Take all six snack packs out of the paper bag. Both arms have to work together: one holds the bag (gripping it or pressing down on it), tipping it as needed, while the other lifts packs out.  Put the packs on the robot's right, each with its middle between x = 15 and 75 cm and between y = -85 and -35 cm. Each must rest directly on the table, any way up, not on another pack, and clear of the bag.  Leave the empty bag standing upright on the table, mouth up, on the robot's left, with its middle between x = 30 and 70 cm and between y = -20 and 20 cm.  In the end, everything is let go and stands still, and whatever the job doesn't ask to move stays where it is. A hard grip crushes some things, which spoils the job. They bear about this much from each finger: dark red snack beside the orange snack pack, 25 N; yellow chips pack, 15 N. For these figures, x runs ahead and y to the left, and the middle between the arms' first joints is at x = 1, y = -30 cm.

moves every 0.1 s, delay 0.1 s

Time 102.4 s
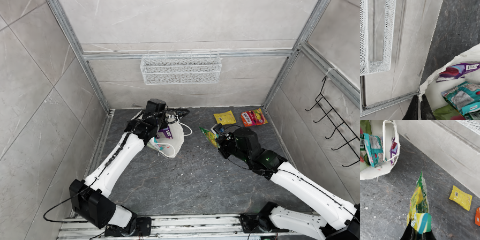C550 R533667361457550575569465563008 L472650384502558581524579443003

R490512540515496487500 L490497494503496495498
R491511538514497489500 L491497494503497495498
R492511540515497488500 L492497495503497496498
R493509542516497487500 L493497496502498496498
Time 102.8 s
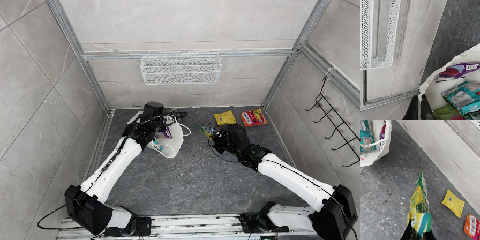C550 R531674369461552576561453563008 L470649383501556583527580446003

R493507541516498488500 L494498497501498496498
R492507542516498488500 L495498499501498497498
R492503545517498488500 L496498499501499497498
R492498544517498489500 L497499499
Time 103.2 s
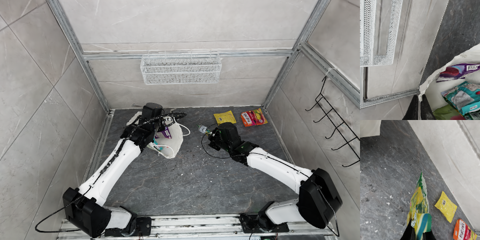C550 R531684379467553578549439562008 L469649382501555584529580447003

R492499546518498489500 L497498499
R492501546518498488500 L498499500
R493501544517498489500
R494503545517498487500
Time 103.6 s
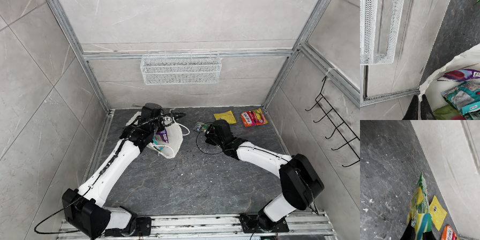C550 R530690390473551582537427557008 L468649382500554584530580448003

R494503545517498487500
R493502544517498488500
R494505544517499487500 L502500500
R494506544517499486500 L502500500
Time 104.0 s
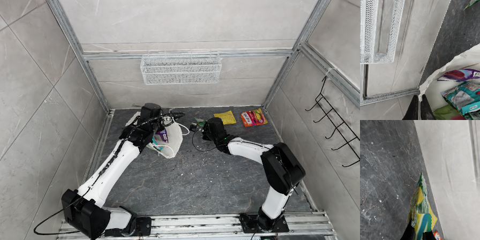C550 R529697402478547585522417552008 L468649382500554584531580448003

R495504542516499487500 L502500500
R495506543516499487500 L502500500
R496507543516499487500 L502500500
R496506540516499488500
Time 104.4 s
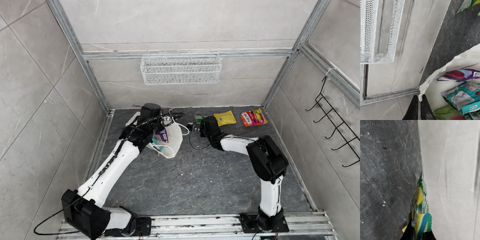C550 R527704413483543589507411544008 L468649382500554584531580448003

R497512537514499489500
R498513534513499490500
R497508528512499494500
R498509521510500497500
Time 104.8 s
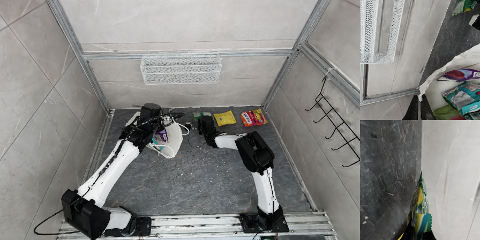C550 R527711424486538591494408538008 L468649382500554584531580448003

R498507515509500500500
R498507514509501502500
R498505512508501502500
R499505509507501503500
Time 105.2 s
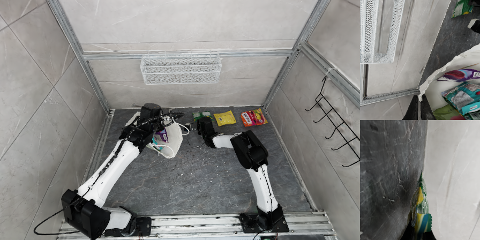C550 R526716427487537592490407536008 L468649382500554584531580448003

R499503508507501503500
R499502508507501503500
R499503508507501503500
R499503507506501503500
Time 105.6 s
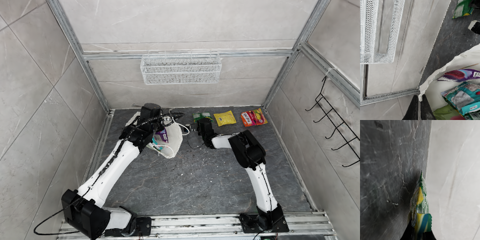C550 R526719428487536592490407535008 L468649382500554584531580448003

R499503506506501503500
R500505504505501503500
R500504504505500503500
R500503503505500503500
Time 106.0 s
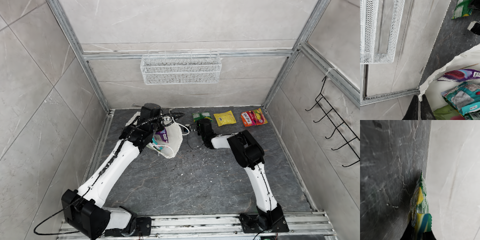C550 R526720429487534593490406533008 L468649382501554584531580448003

R500503503504500502500
R499503502504500502500
R499503502504500502500
R499503502504500503500
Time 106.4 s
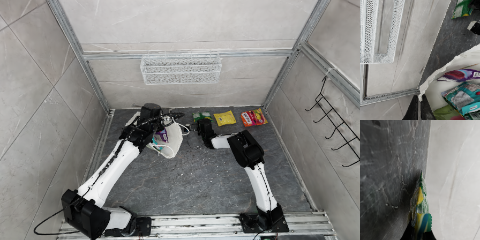C550 R526720430487534593491406533008 L468649382501554584531580448003

R499503501503500502500
R500502500
hold
hold
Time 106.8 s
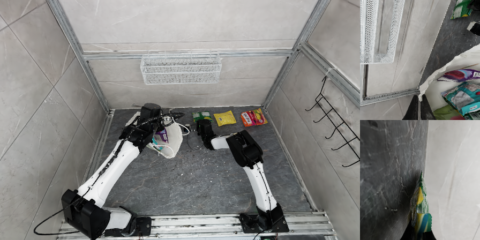C550 R526721430487531594492405530008 L468649382501554584531580448003

hold
hold
hold
R500502499500500501540
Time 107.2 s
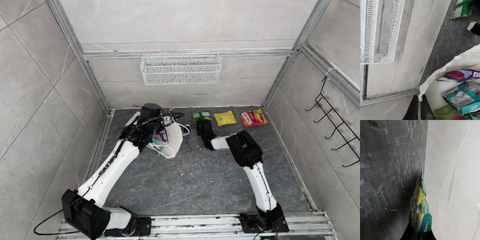C550 R526721430487530594492405530008 L468649382501554584531580448003

R500503500500500500540
R500507499499500500526
R500512499
R501516496496500499500
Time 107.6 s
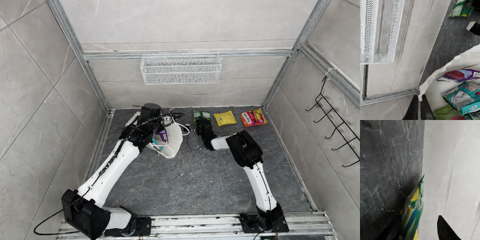C550 R526720431486528595493404528049 L468649382501554584531580448003

R502518493494500499500
R502516485488500498500
R503514477482500498500
R503510468476500497500
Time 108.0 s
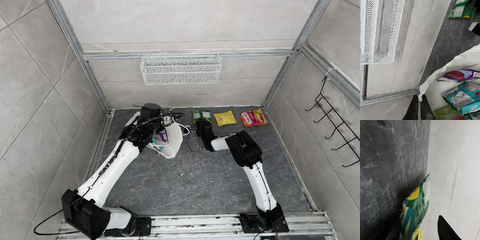C550 R527724429487533594493405532049 L468649382501554584531580448003

R503500462472500497500
R502496456471499498500
R500494451471499500500
R496486442475497506500
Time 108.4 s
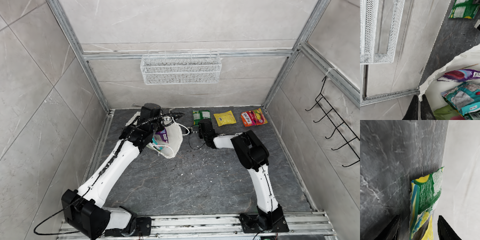C550 R530723421490551585492414550049 L468649382501554584531580448003

R493478434478497511500
R491467429482497516500
R487456431486497520500
R486451432488497523500
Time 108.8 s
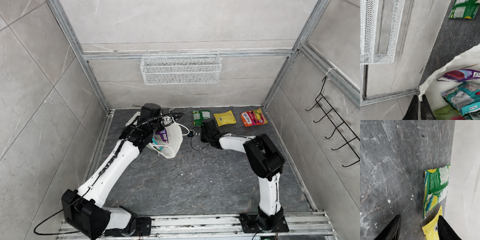C550 R530715405483563576500423564049 L468649382501554584531580448003

R486451432489498524500
R486454432488498524500
R486456431488498523500
R487459432488497524500
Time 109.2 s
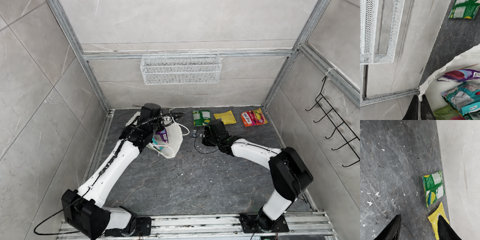C550 R527697387467560573517428567049 L468649382501554584531580448003

R489462433487498524500
R490465435486498525500
R489467437486498525500
R489468438486497525500
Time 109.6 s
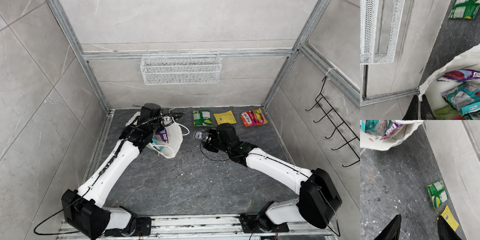C550 R523681370452553570534438571049 L468649382501554584531580448003

R489468438486497526500
R488470442486497525500
R487472445487498524500
R476486463488498518500
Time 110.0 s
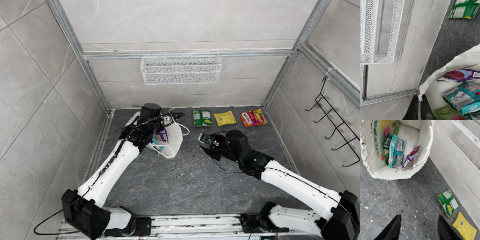C550 R520668354437542565547455576049 L468649382501554584531580448003

R467498479489499513500
R464509497492500507500
R468510506495501504500
R474502510498502503500
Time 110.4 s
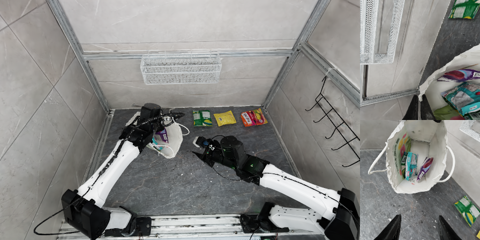C550 R509669348430541559549468581049 L468649382501554584531580448003

R478492509501502504500
R481487507502501504500
R485488504502500503500
R488491502
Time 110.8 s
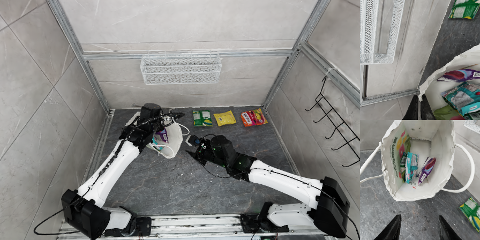C550 R503671351431541559551470580049 L468649382501554584531580448003

R488493501
R488494500
R488494501
R489494501
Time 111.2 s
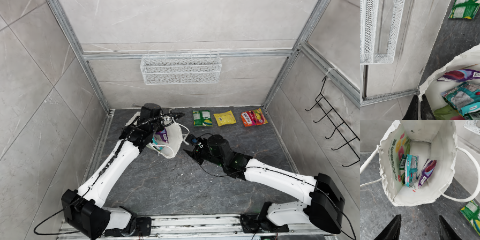C550 R500672352430540560552470580049 L468649382501554584531580448003

R490493500
R492492498
R494492497
R496491497
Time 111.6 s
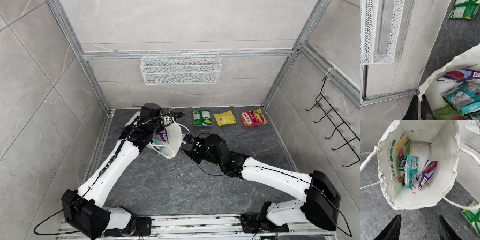C550 R499672353430540560552470580049 L468649382501554584531580448003

R496492497
R496493497
R496493497
R497495497
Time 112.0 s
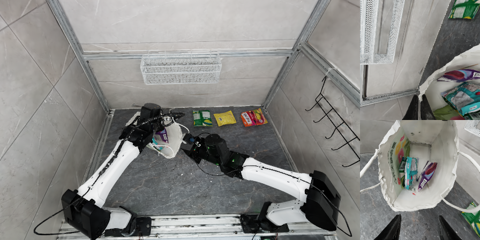C550 R498670353430538560552470580049 L468649382501554584531580448003

R500500497
R501503498
R502504498
R501502499
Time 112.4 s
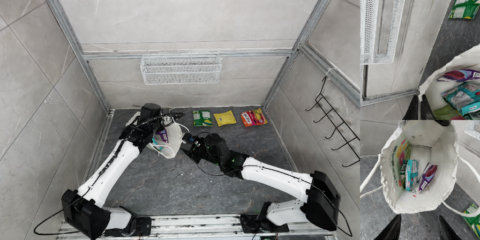C550 R497670353430539560552470580049 L468649382501554584531580448003

hold
hold
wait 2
R497501503501502501495
R494504507502505501495
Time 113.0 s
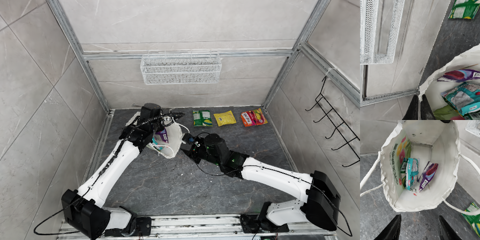C550 R497671353430540560552470580048 L468649382501554584531580448003

R486511517505511500500
R480516527507516500500
R476518535508519501500
R477513539509521503500
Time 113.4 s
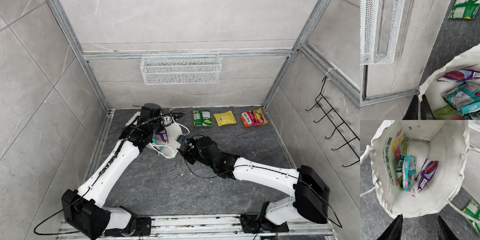C550 R492677356437540566557467575044 L468649382501554584531580448003

R484503534509519504500
R484500533508518505500
R483501534506518506500
R484503531504516505500
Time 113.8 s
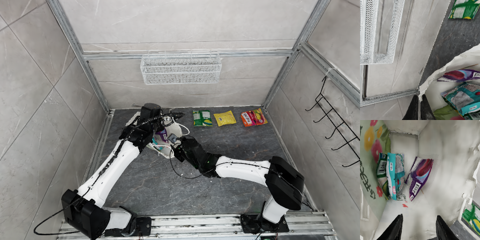C550 R485682366449536578568462563044 L468649382501554584531580448003

R484510532501516505500
R484513532498515505500
R487510526498512505500
R489515525495511506500
